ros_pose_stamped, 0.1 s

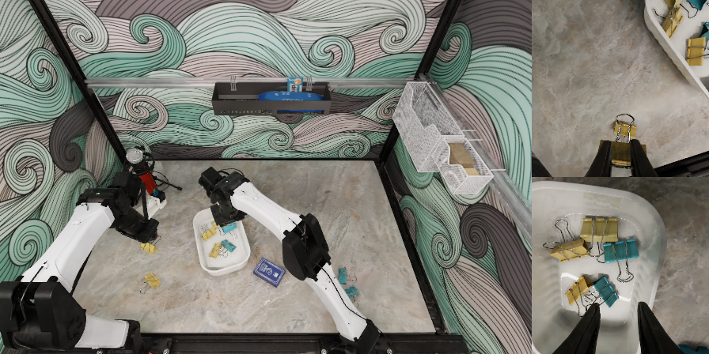R 365 67 111, 23 12 -97, 41 -91 -1, 32. L 276 287 164, 19 -8 -98, -38 -92 0, 19. Camera -134 -60 893, 66 0 -75, 0 -100 0
right_pose: {position: {x: 0.3646, y: 0.0667, z: 0.1111}, orientation: {x: -0.970, y: -0.207, z: -0.127, w: 0.034}}
right_gripper: {position: 0.0317}
left_pose: {position: {x: 0.2755, y: 0.2869, z: 0.1637}, orientation: {x: 0.976, y: -0.192, z: 0.102, w: 0.022}}
left_gripper: {position: 0.0190}

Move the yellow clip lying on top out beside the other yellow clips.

right_pose: {position: {x: 0.3750, y: 0.0687, z: 0.1050}, orientation: {x: -0.969, y: -0.200, z: -0.143, w: 0.024}}
right_gripper: {position: 0.0316}
left_gripper: {position: 0.0000}
